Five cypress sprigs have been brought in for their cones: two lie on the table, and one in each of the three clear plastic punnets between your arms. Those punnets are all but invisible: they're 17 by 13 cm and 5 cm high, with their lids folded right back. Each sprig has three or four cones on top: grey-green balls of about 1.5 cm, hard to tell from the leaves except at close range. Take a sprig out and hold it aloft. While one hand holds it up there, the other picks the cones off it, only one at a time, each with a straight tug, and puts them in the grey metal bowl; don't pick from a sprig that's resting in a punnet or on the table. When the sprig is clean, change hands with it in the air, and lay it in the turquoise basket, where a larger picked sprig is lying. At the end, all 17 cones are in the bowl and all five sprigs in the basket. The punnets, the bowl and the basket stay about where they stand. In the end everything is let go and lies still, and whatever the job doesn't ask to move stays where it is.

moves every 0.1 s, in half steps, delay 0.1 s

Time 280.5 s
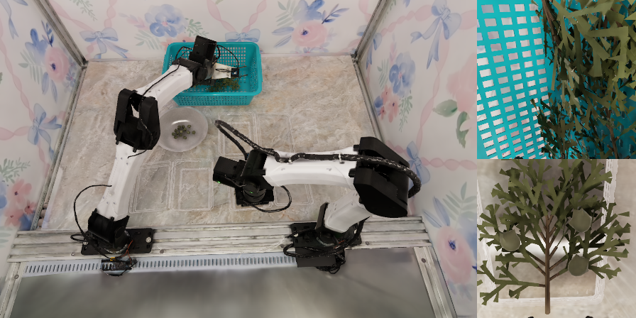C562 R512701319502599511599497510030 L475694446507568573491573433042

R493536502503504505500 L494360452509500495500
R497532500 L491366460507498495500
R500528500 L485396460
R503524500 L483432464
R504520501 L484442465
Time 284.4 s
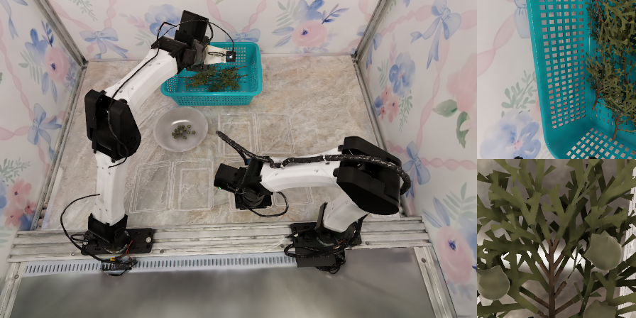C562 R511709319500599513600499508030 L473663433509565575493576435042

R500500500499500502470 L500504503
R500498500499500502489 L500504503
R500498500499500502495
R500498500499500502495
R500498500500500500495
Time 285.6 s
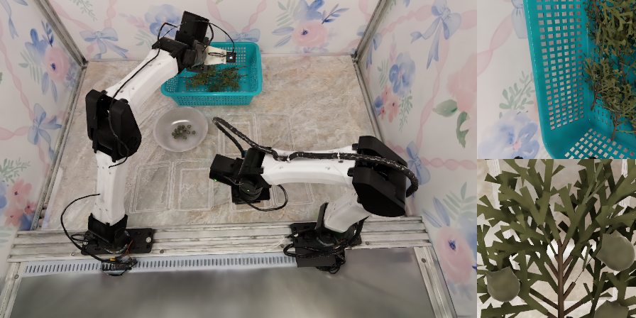C562 R509697320499599513600500508006 L473663433508566575493576435042

R508418506501498496495 L500496500
R503400510502496497495
R500414510504496501495
R504434518515486491495 L500496490498494496500
R509450525523476480495 L500494480495490491500
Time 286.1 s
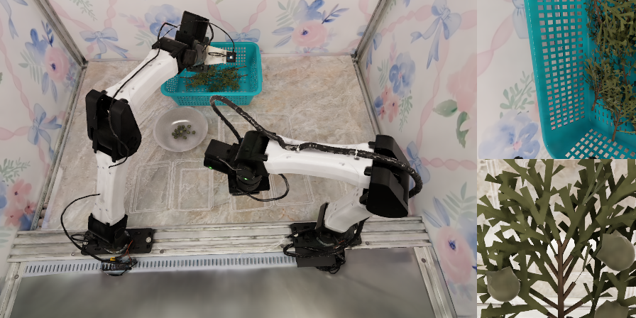C562 R508682321500599512599499510006 L473663433508565575493576435042

R502456537531468473495 L502492458492478481500
R497464543535464472495 L502490436485470473500
R497470546538462471495 L500482416483462469500
R497470549539462470495 L496456411486458463500
R493466551541460471495 L492442410488454460500
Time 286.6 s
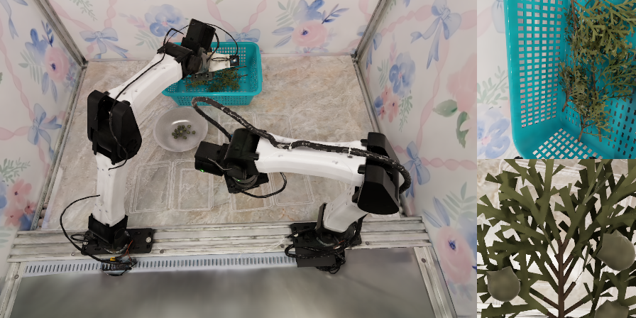C562 R508678326511595529594480529007 L475667424505571570512569429042

R489466553542460472495 L488446409488452460500
R491466554542460472495 L486458408485452460500
R489466553542460472495 L484470406481452462500
R485470555542460472495 L486474408481452462495
R482476555544458473495 L484474406481452462495
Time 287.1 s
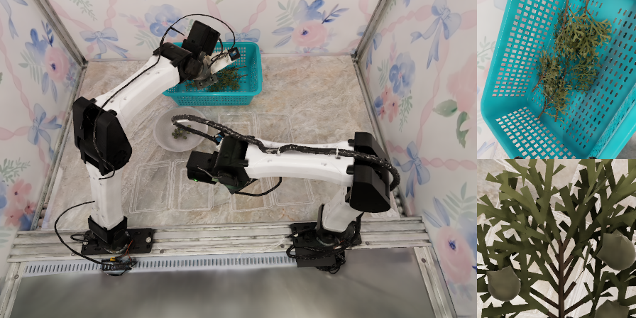C562 R508675332517586548581460543007 L477662412505575566542559431041

R481482556544458473495 L484472404481450462500
R481488554545458472495 L484470404481450462500
R478488554544460473495 L484470404481450462500
R474486553545460475495 L482474402480452464500
R472484555544460476495 L482476402480452464500
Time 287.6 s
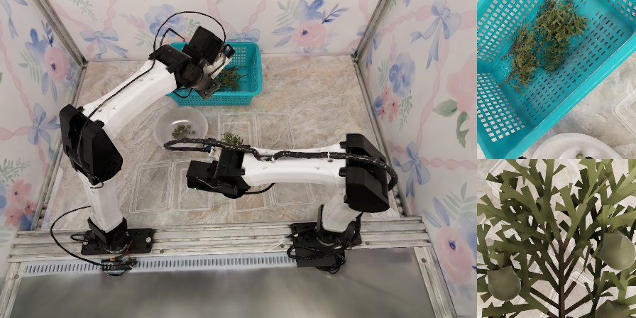C562 R507676339517572568559437551007 L478659397505580559571539441037

R471482553546458477495 L485478402480452464500
R468476551544458479495 L485478402478454463495
R466468553546460483495 L485478402478454463495
R464460553547460486495 L485478402478454463500
R464458553548462487495 L485480402478452463500
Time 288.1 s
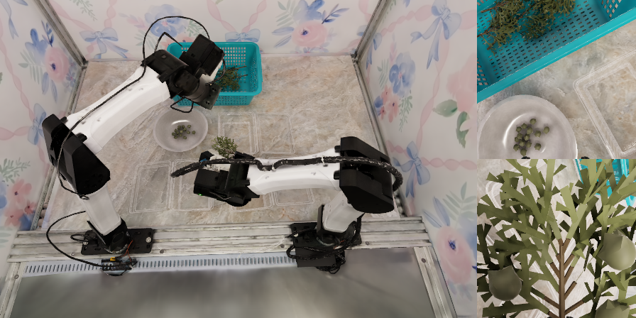C562 R506680346509555583529419551007 L479656382509585553590516460033

R464456556548462487495 L488484402478452463500
R460454555547464489495 L487488403477454464500
R458448554547464491495 L484496406477454464500
R454442553548464494495 L483504408477454464500
R455436551548464497495 L483512411477452464500
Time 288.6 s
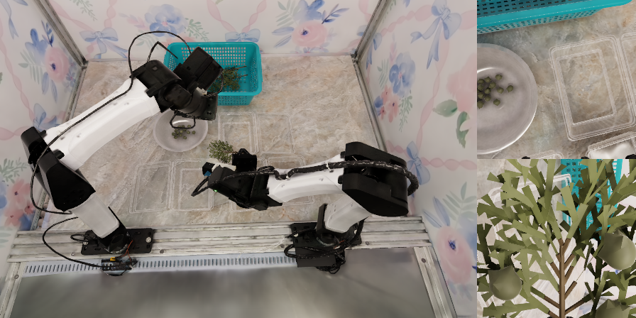C562 R505684354494539592499408539007 L480654367515587546598491485033

R453434547544464499495 L487516419480456467500
R453438537536470506495 L490510441485464473500
R457442529533472506495 L491506453490468474500
R460442525529474508495 L494502459493472477500
R469450524528476507495 L494502459493476479500
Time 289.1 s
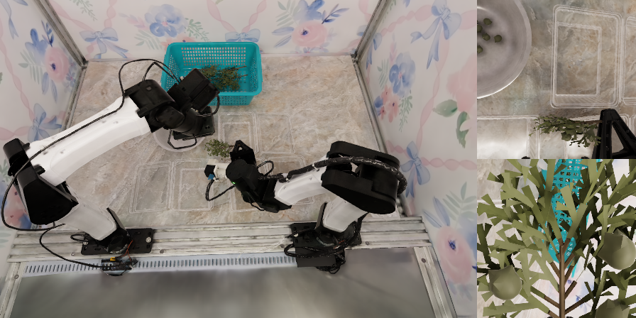C562 R502682360479525595481404521007 L479659355520589541596475509033

R474454520524480509495 L493498467494482482500
R476456517523482510495 L491496473494484485500
R478456516521484512495 L490498474494486488500
R480458515520484510495 L489500471496488489500
R480460515520486510495 L489500471495488491500
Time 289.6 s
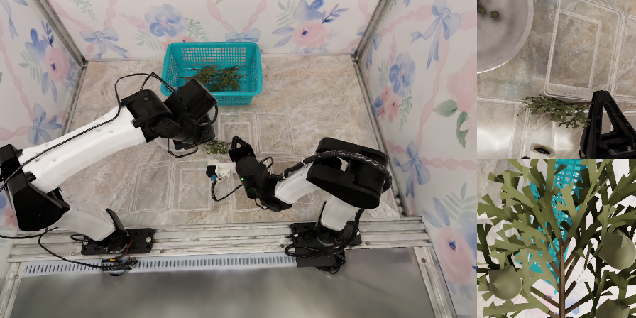C562 R500682363470518594474404510007 L480660351524588540592466520033

R483460512517486511495 L488498473496490492500
R483462512517488511495 L489496476496490492500
R488462509515492514495 L488496480497494495500
R489464507513494515495 L487494485
R491464505510496516495 L487494487
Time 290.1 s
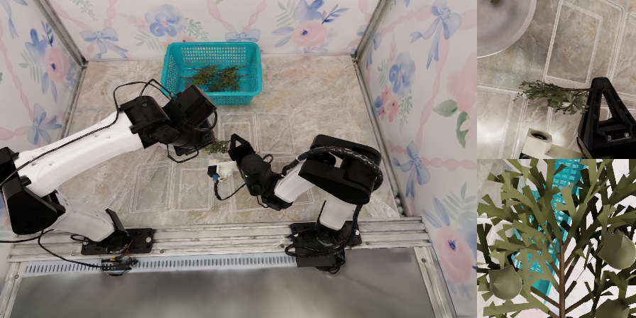C562 R498681365464515592470405504007 L480661349526588540589463525033

R492464504509498517495 L485494486
R493464505508500516495 L484494488
R493464505508500516495 L486496489
R493468505508500516495 L489500491
R495470506506500515495 L491506493
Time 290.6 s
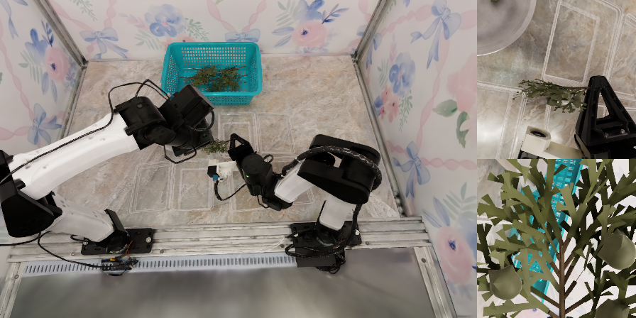C562 R498680365463513592471404502007 L480660348527587540588460526033

R496476505506500512495 L494506495
R496486502502500507495 L495504496
R496492502
R496496502
hold
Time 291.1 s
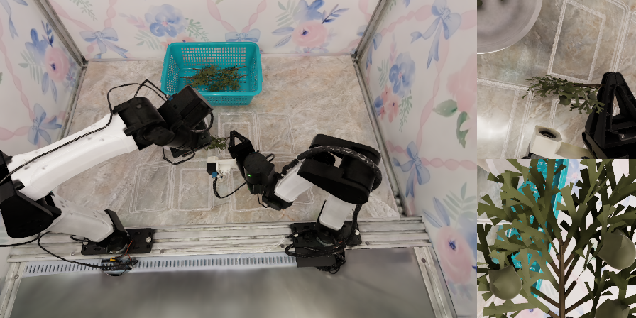C562 R498677366463509592477403500007 L479660347526588539589462526033

hold
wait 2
L507514508
L510530516501498498500
L515548527
L520552533
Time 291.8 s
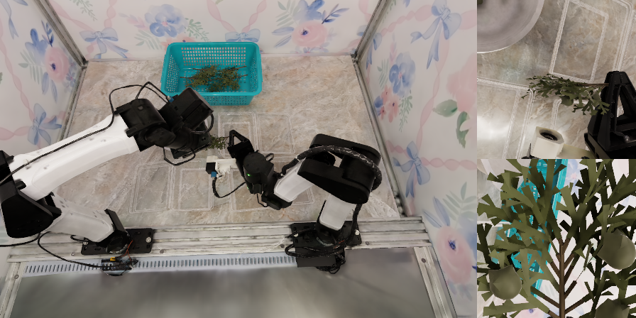C562 R497677366462509592477403500007 L479663347525589539589463526033

L523544536
L523538536504498495495
L523530533504500495495
L522528530504500495500
L517524526
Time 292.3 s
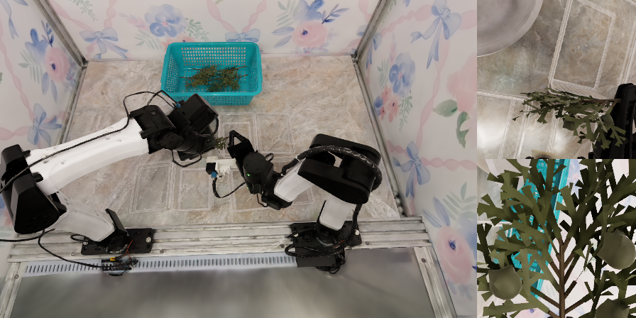C562 R497677366462509592476403500007 L481671351526588539588462528028

L514522524
L513520523
L514522524
L512522520
L511522519
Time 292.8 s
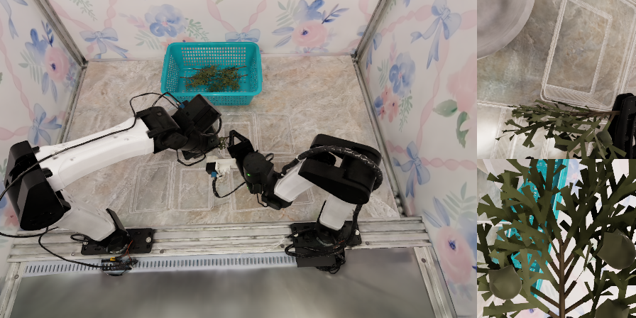C562 R497677366462509592477403500007 L483673352527588539588461527028

L509518517
L508516516
L506514515
L503512512
L503512512
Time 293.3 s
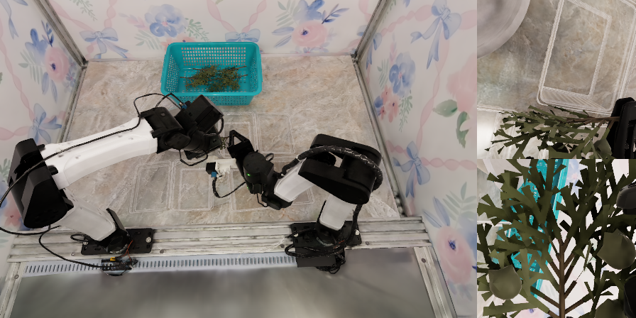C562 R497677366462509592477403500007 L484674353527588540588460527028

L501512511
L501512511
L501510511
L502506507
L502502504
